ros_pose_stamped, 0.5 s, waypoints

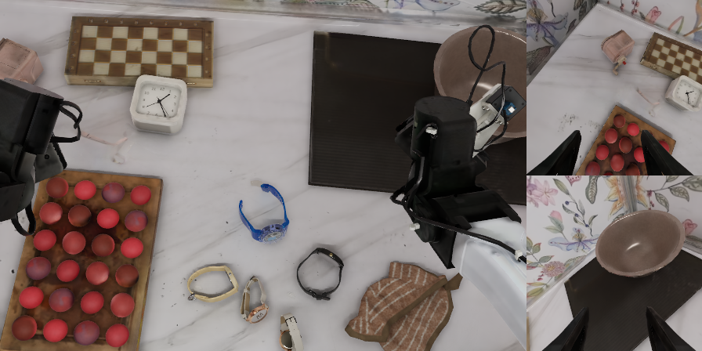R 394 -331 179, 76 -42 -49, -61 -72 -34, 61. L 349 238 185, 61 26 -75, 43 -90 4, 66. Camera -4 -7 863, 42 -9 -90, -4 -100 8
right_pose: {position: {x: 0.3936, y: -0.3306, z: 0.1787}, orientation: {x: 0.779, y: -0.376, z: 0.502, w: 0.025}}
right_gripper: {position: 0.0611}
left_pose: {position: {x: 0.3490, y: 0.2384, z: 0.1848}, orientation: {x: -0.912, y: -0.211, z: -0.347, w: 0.061}}
left_gripper: {position: 0.0658}

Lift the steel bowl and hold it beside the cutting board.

right_pose: {position: {x: 0.3939, y: -0.3798, z: 0.1777}, orientation: {x: 0.697, y: -0.624, z: 0.353, w: 0.024}}
right_gripper: {position: 0.0602}
left_pose: {position: {x: 0.2936, y: 0.1879, z: 0.1677}, orientation: {x: -0.947, y: -0.321, z: -0.018, w: 0.012}}
left_gripper: {position: 0.0662}
